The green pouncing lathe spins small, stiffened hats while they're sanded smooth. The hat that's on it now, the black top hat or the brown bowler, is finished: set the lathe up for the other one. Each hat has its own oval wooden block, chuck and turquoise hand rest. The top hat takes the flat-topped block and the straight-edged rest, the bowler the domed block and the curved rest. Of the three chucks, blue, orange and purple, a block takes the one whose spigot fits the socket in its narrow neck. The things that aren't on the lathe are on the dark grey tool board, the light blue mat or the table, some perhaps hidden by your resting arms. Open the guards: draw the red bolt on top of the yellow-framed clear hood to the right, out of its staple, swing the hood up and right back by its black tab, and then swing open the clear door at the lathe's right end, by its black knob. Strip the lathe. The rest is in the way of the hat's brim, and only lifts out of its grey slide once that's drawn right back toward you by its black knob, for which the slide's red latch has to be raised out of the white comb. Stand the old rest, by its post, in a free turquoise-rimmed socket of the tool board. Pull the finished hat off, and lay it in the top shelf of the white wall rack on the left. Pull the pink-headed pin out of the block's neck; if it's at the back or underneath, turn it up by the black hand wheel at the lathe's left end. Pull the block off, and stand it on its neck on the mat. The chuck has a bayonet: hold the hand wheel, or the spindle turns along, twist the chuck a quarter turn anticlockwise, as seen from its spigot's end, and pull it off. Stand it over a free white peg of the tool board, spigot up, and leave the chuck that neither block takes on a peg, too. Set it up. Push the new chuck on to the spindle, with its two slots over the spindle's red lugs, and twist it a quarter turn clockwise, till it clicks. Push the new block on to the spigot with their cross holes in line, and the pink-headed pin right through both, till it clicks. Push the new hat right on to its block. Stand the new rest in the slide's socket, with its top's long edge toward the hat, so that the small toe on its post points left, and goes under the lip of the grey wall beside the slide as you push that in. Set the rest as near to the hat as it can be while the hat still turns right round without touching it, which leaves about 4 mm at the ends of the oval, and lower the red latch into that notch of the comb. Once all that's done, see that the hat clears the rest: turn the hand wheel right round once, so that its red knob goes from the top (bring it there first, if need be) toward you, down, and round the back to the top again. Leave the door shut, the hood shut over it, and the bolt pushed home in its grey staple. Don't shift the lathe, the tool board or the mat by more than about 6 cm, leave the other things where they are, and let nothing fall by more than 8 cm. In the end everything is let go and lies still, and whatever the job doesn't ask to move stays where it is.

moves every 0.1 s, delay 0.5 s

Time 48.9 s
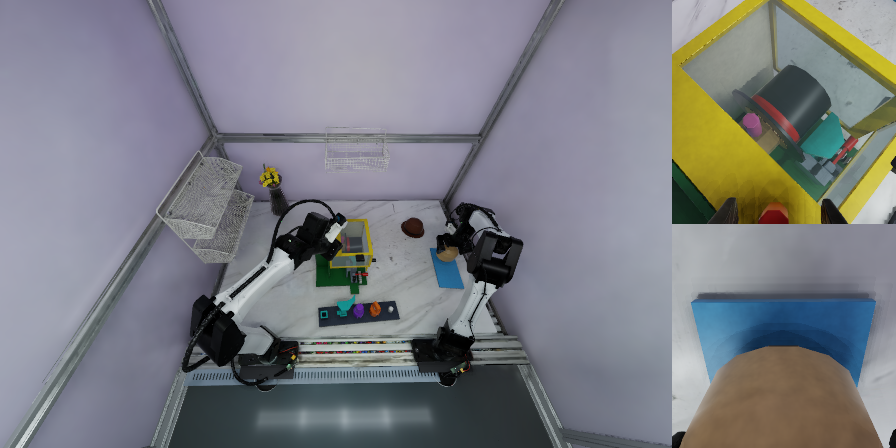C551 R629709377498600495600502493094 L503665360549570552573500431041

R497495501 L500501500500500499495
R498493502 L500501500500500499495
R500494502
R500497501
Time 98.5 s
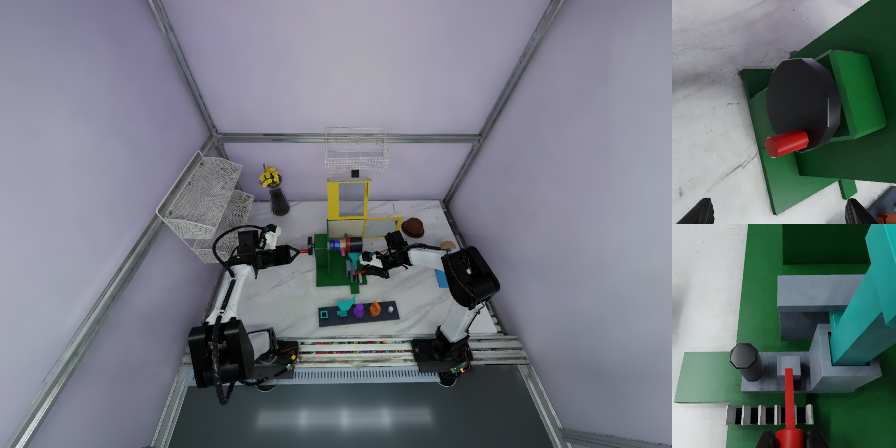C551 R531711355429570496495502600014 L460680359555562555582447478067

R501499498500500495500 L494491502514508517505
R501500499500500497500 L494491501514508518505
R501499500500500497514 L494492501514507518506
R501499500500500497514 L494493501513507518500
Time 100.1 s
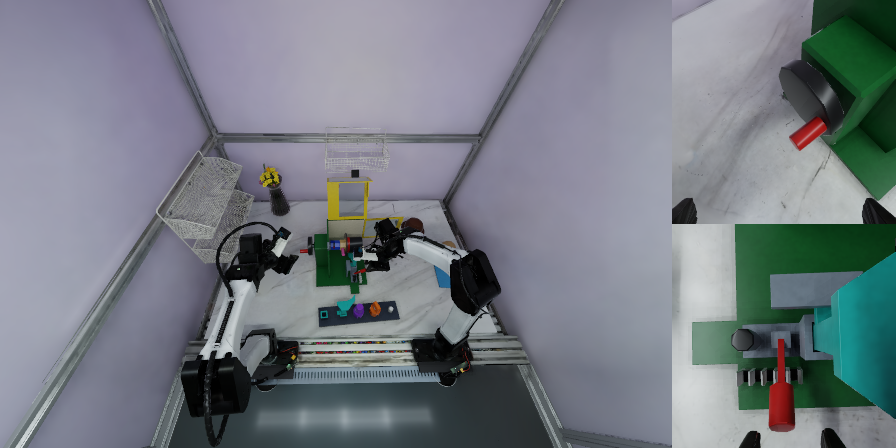C551 R534701355453588497498502600027 L457674357538562568582512444083

R487499497503524499500 L495490504513506515500
R489498500503521500500 L495491504512505513500
R493496504503516501500 L496492505509503510500
R495495504503514502500 L496492505508502509505
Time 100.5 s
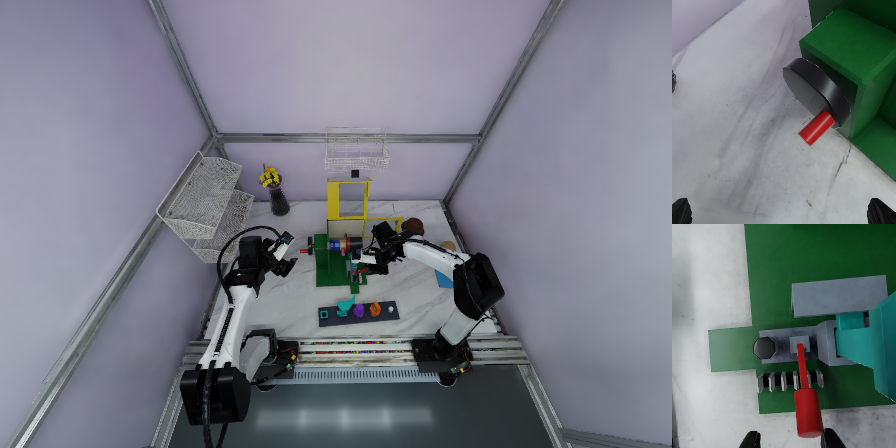C551 R531703350457590499507505600027 L457673357535559573575529440089

R495495502504512502500 L496492505508502508505
R494496499503511501500 L496492504508502508500
R493496498503511501500 L496492503508502508500
R493496499504512502500 L496492504508502508500
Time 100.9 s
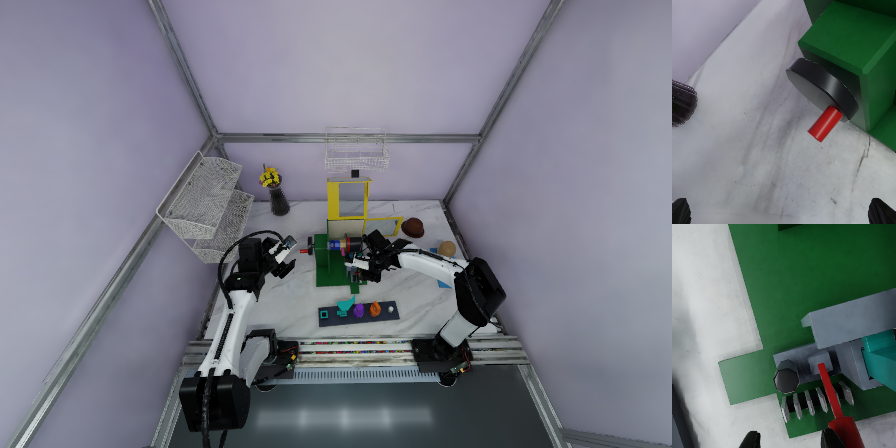C551 R527704347461592506526504597027 L456672356533557575567542439089

R495495501504509502500 L497492504507502506500
R498495503503506503500 L497493504505501505500
R499492505504504503500 L497494504504500503500
R499492505504502503500 L497494504504500503500
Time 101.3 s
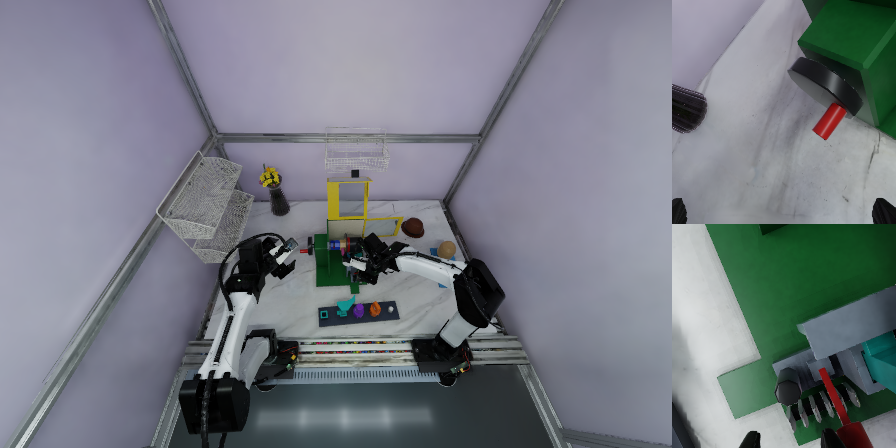C551 R526705346464593510535503593027 L456671357531556577563548439093

R499492504504501503500 L497494504504500502500
R498492504503501504500 L497494503503500502500
R498493503503501503500 L498496502
R499496502 L499497501
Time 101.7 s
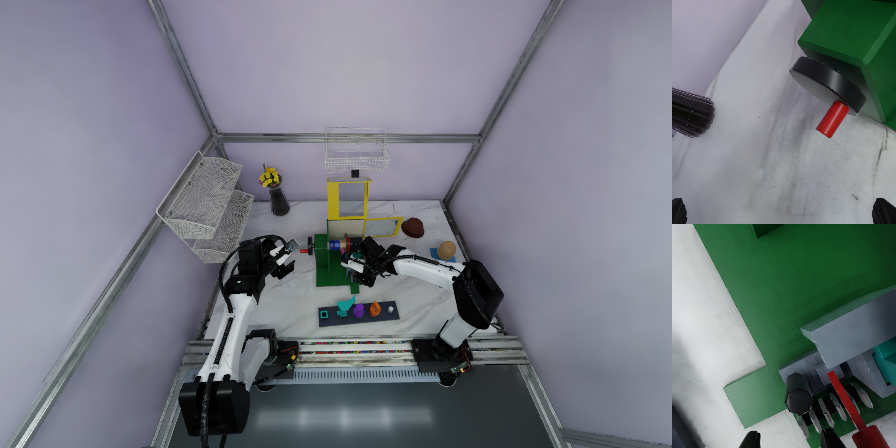C551 R525706345466593513542503591027 L456671357531555578560552439093

L499497501
L499498501
L500498501
L500498500
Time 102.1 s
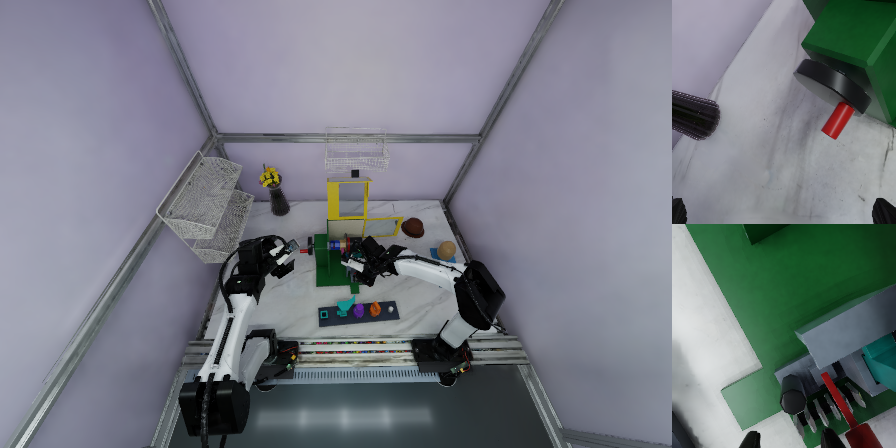C551 R524704346465592515543501590027 L455670357531554579559555440093

hold
hold
hold
hold
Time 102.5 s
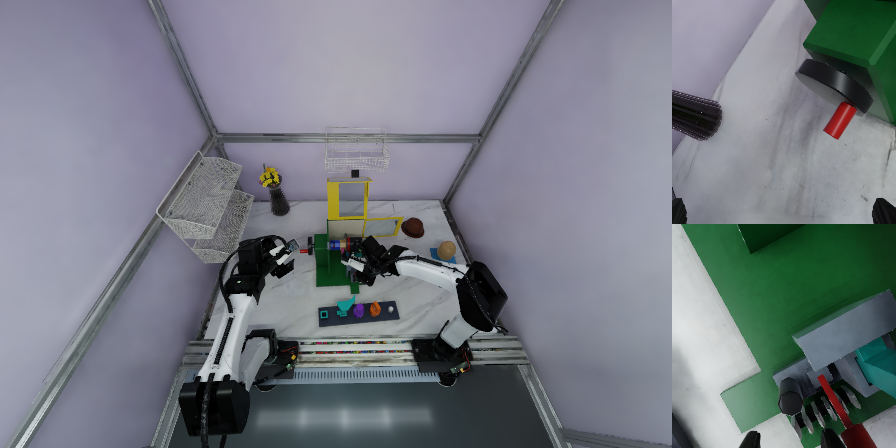C551 R524704347464592516543501590027 L455670357530553579558555441093

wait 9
R495512502
R491524504
R490527505
R490527503
R493517502
R494510502
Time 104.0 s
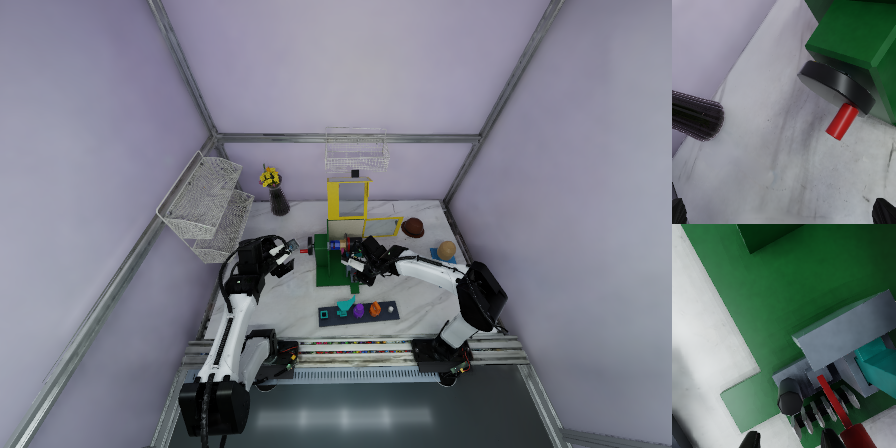C551 R524704347464592517543501590027 L455669357530553579558556441093

R496508501
R497509500
R498509499
R499509498
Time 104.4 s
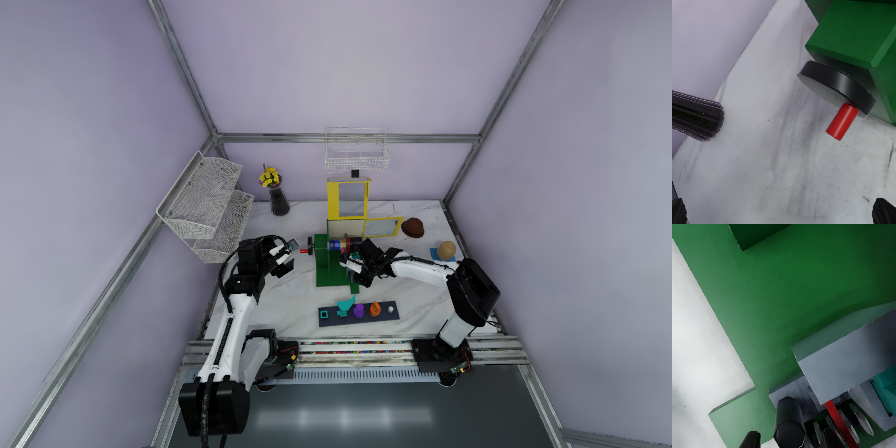C551 R522710348464592516543501590027 L455669357530553579558556441093

R499508498499499499482
R499505499499499500482
R499502500500499500490
R499502500500499500494
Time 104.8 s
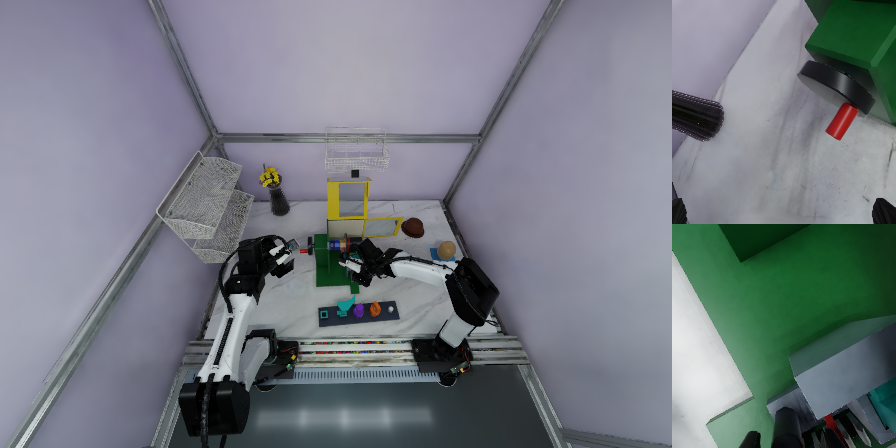C551 R522710348463591517543500590027 L455669357530553579558555441093

R499502500500499500495
R499502500500499500495
hold
hold
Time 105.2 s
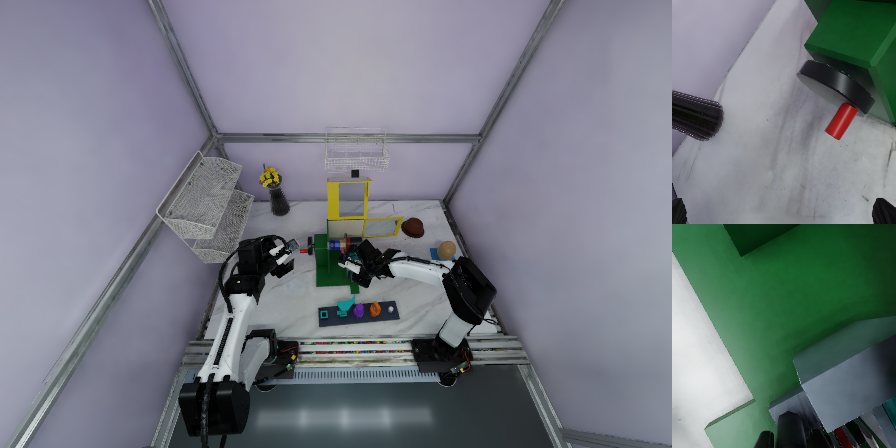C551 R521711348464592517543501590015 L455669357530553579558555441093

R500502492499500499490
R501502484
R501502476498500498504
R502502470498500497500
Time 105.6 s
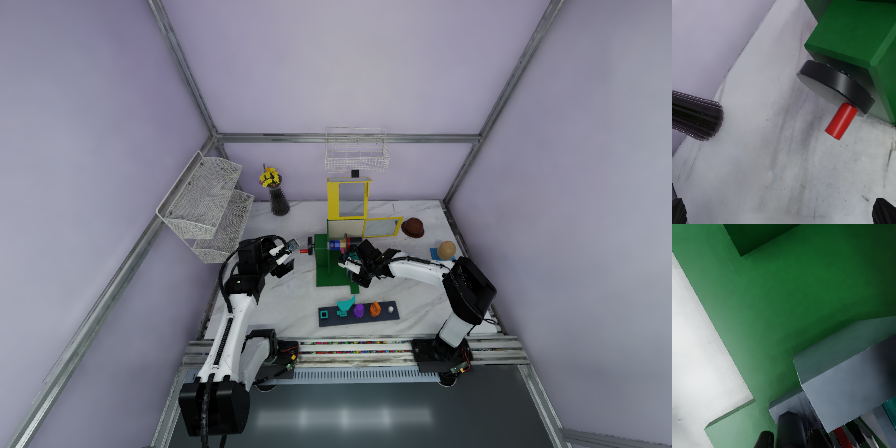C551 R521711348464592517543501590015 L455669357530553579558555441093

R502502469498500496500
R502502468497500496490
R502502476497500497490
R501502483498499498504
R501502489
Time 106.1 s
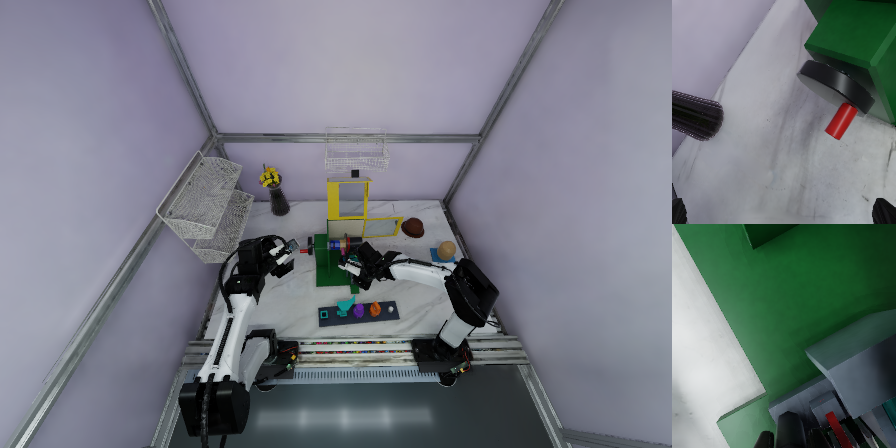C551 R522711344465592517544501590015 L455669357530553579558555441093

R501502490
R501502491498498499514
R501502491498498499510
R501501492498498499506
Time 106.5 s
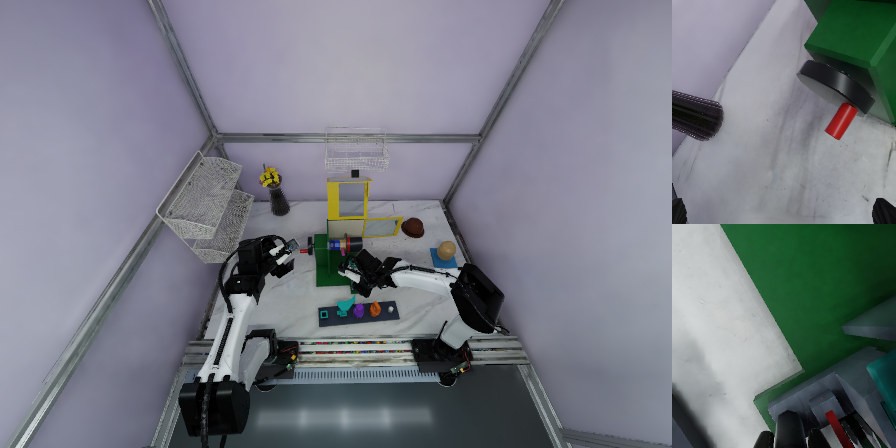C551 R522711339467593516545500589015 L455669357530553579558555441093

R501499497
R501498497
R501498497
R501498498
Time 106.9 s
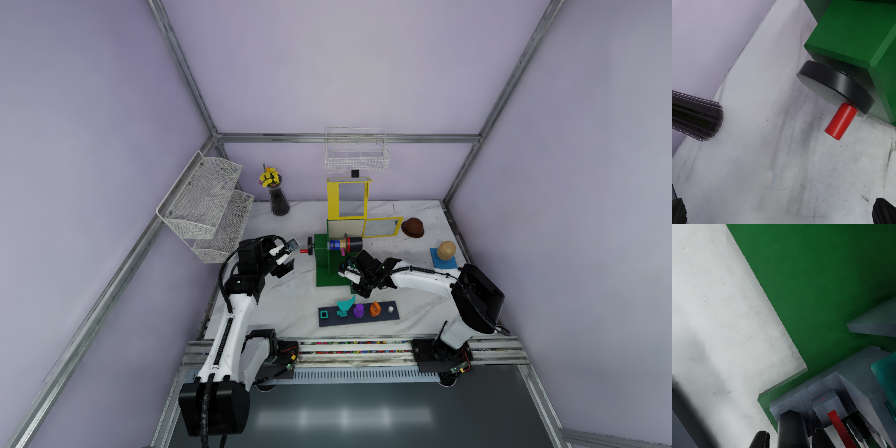C551 R522712337468593516544500590026 L455669357530553579558555440093

R500498498
R505479497499498500500
R511460496500497500500
R511443499501491499515
R508435503501486498515
R506446513501481495513
R509462517500479491506
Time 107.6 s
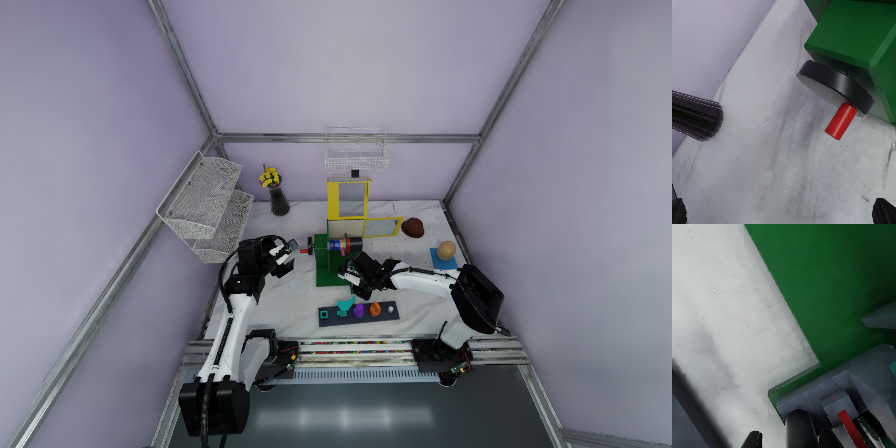C551 R522712336469594514543501590025 L455669357530553579558555440093

R509482520498478489505
R508495520498478488500
R506500519498480490500
R505500513499485493500
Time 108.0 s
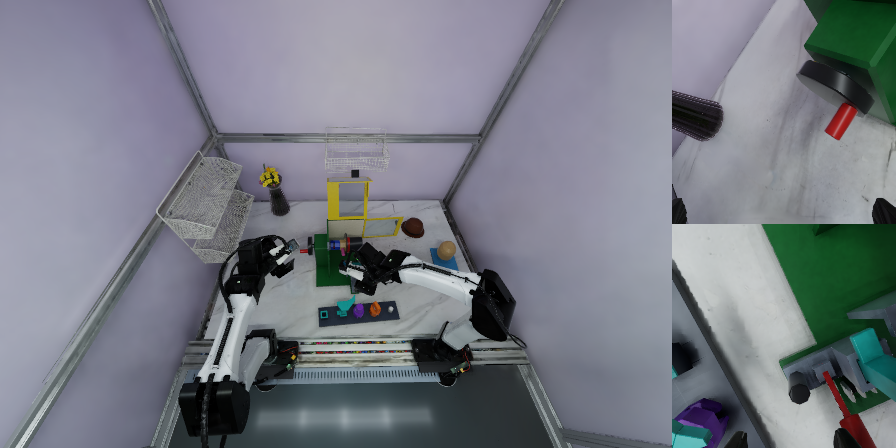C551 R523693336466594511534501594042 L455669357530553579558555440093

R504498513500487495500
R503498512500489496500
R501498515501491497500
R501500515501492497500
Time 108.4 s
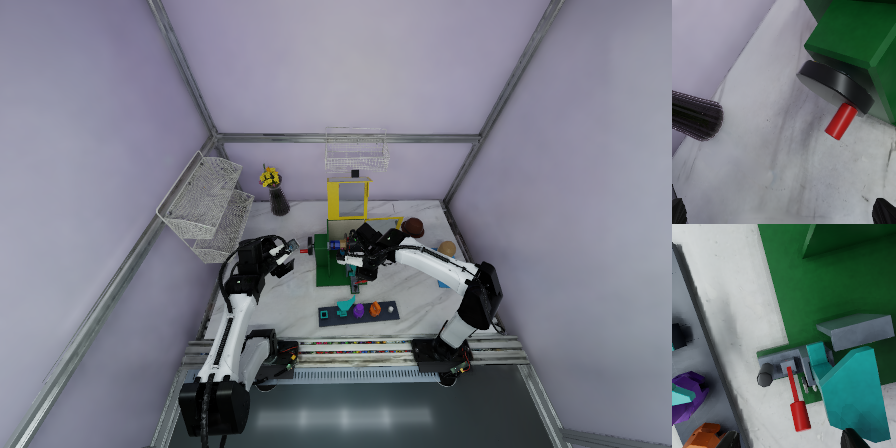C551 R523687343473596504516500599047 L455669357530553579558555440093

R501500514500492497500
R501500514500493497500
R501500514500493497500
R502500511500494498500
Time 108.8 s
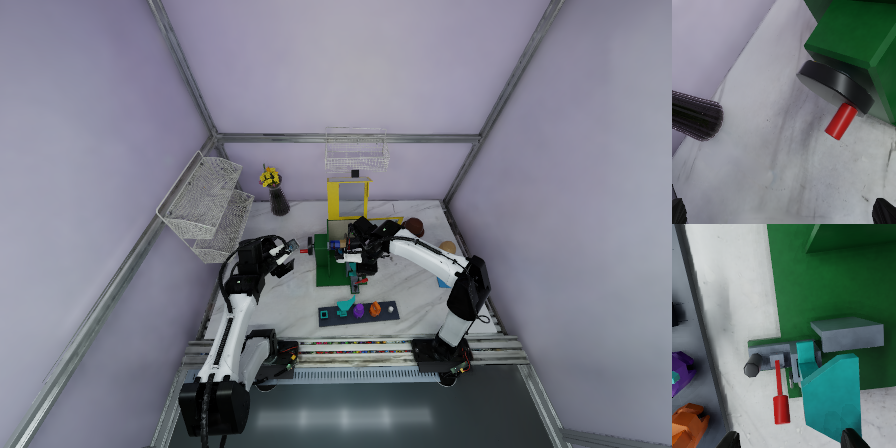C551 R523686346476597500505501600047 L455669357530553579558555440093

R503501509501496498500
R503502507
R502502506
R502502507
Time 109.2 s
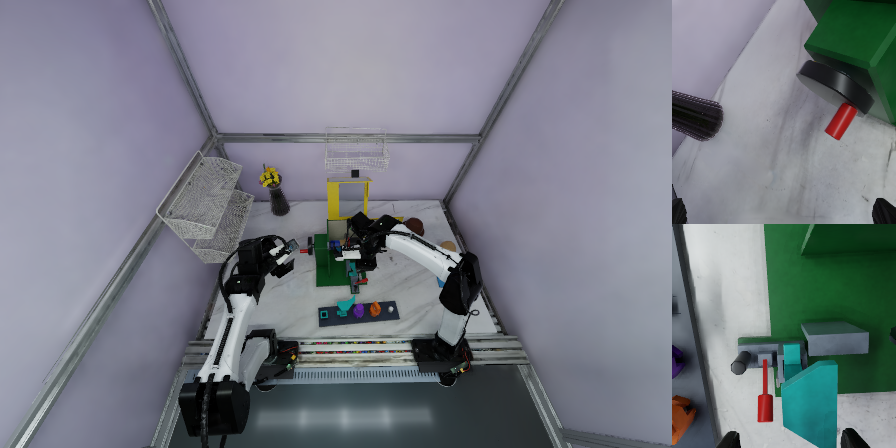C551 R523686349478598499498501600047 L455669357530553579558555440093

R502502507
R502501507
R501501505
R501500503
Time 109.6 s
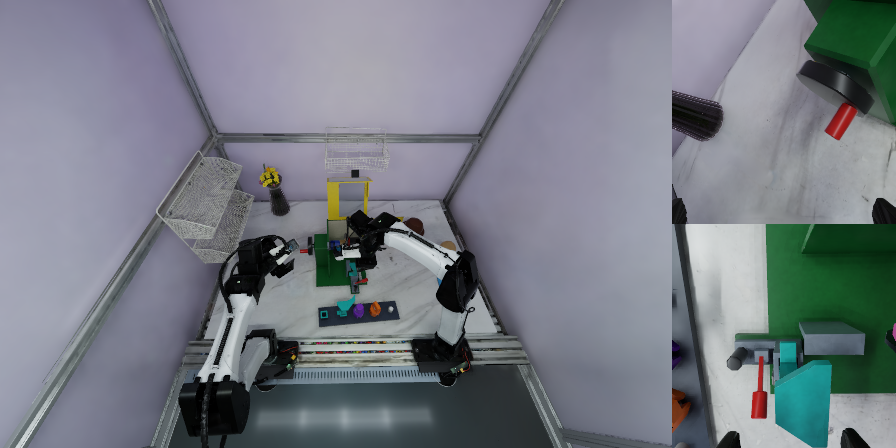C551 R523686350479598498496501600047 L455669357530553579558555440093

hold
hold
hold
hold
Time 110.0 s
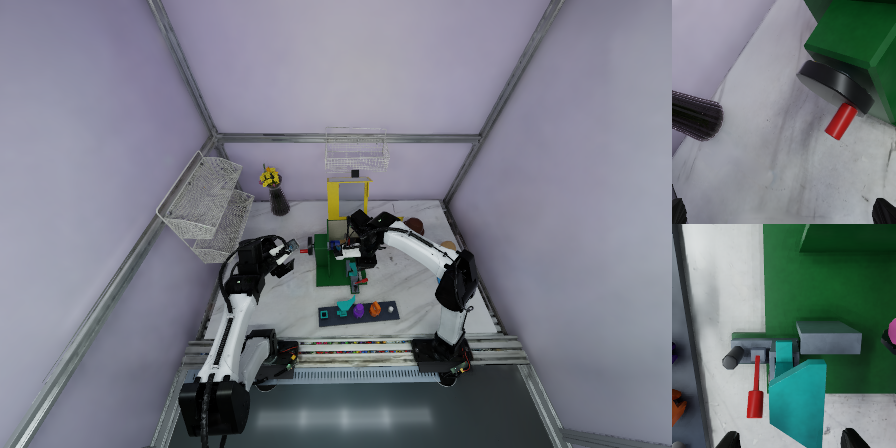C551 R523686351479598498495501600047 L455669357530553579558555440093

hold
R497515501
R493530501
R494531501
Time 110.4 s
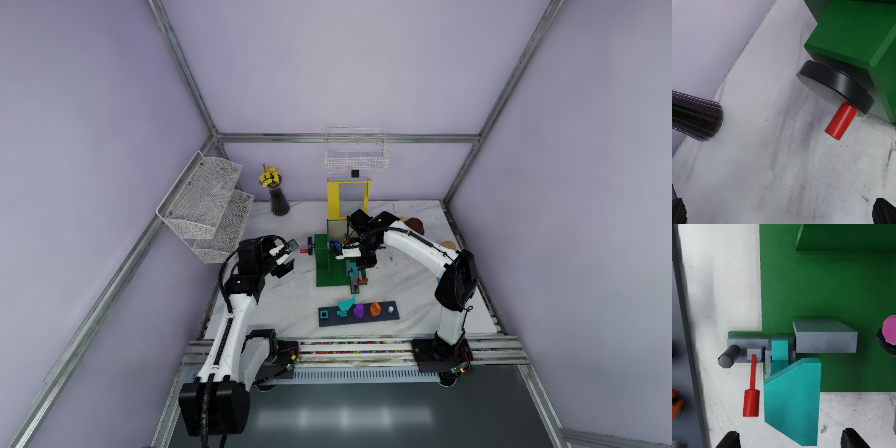C551 R523686351480598499495500600047 L455669357530553579558555440093

R494527501
R493517502
R494510501
R495507500
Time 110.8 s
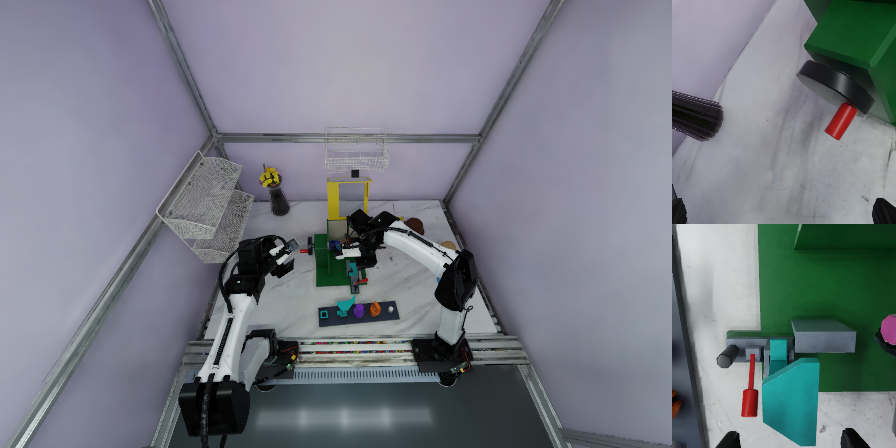C551 R523688352480598499495500600047 L455669357530553579558555440093

R496505498
R497505498
R498505497
R498505497
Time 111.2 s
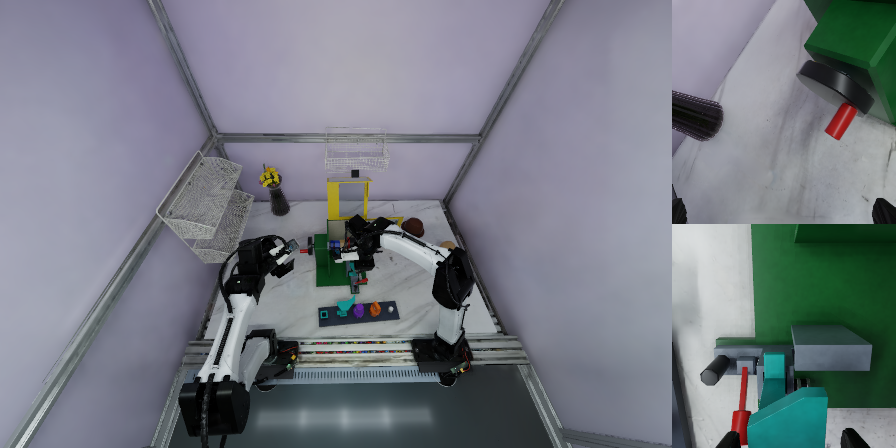C551 R523695352480598498495501600047 L455669357530553579558555440093

R498505497
R499503498
R499501499499501501475
R500500499499501501475
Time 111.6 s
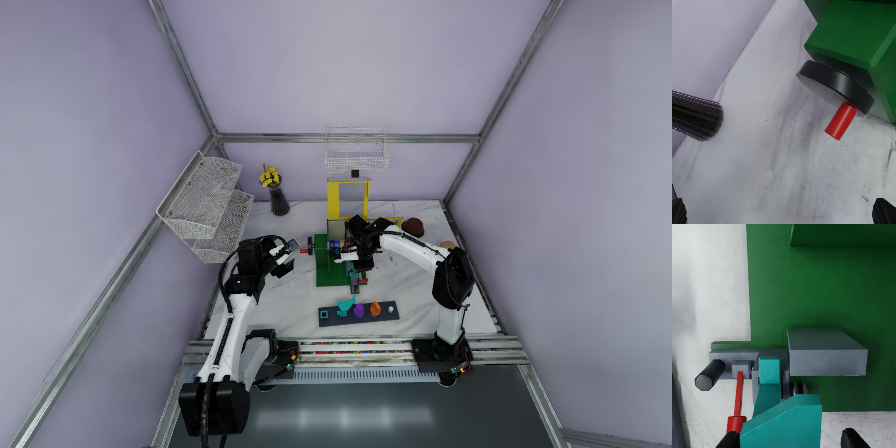C551 R522695353480598499495500600047 L455669357530553579558555440093

R500500500499501500487
R500500500499501500491
R500500500499501500491
R500500500499500500491
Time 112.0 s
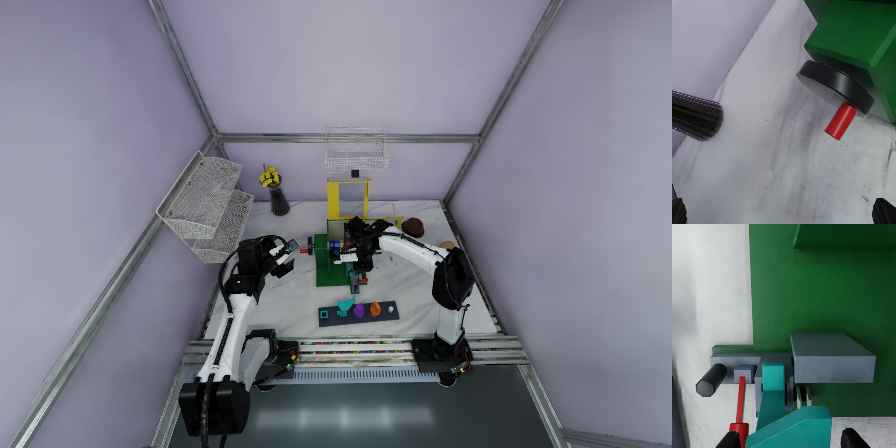C551 R522696352480598499495500600035 L455669357530553579558555440093

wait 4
R500487498
R500474497
R500466497
R501459494
R505453488500500503490
R508446483502500505490
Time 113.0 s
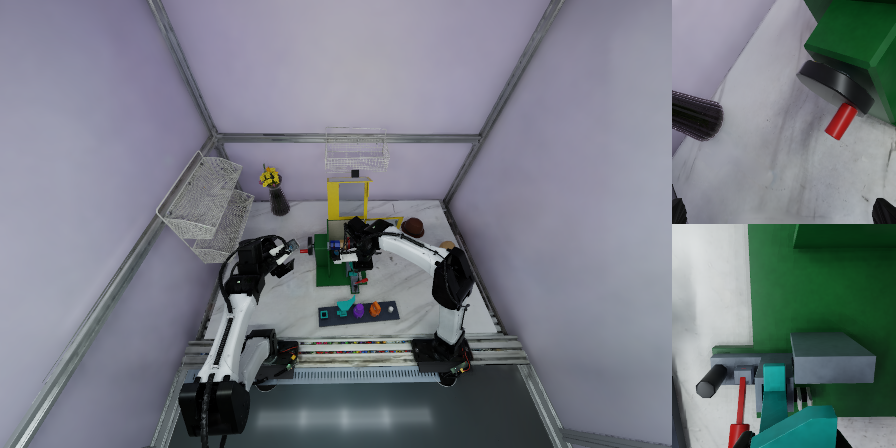C551 R522696352480598499495501600032 L455669357530553579558555440093

R509443481502500505490
R511439479502500506490
R509438465502500506490
R509439466502500506490
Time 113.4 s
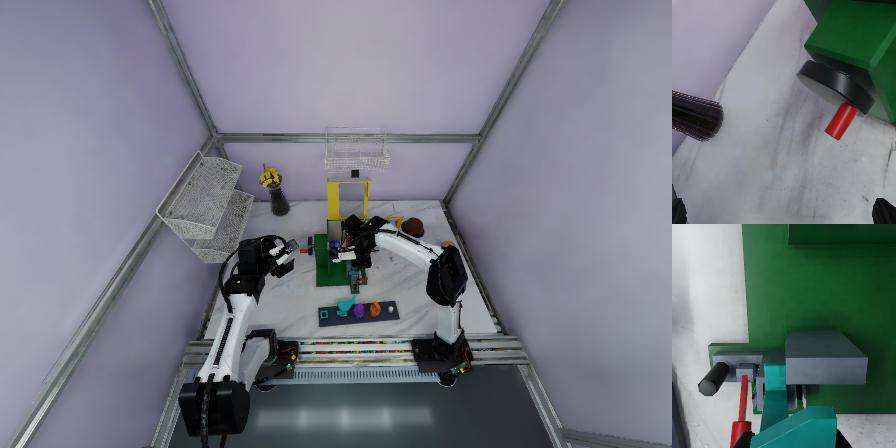C551 R521696353484599497496503600032 L455669357530553579558555440093

R507437454502500507490
R507443457500499507490
R505466457496498503490
R493491468496499500490
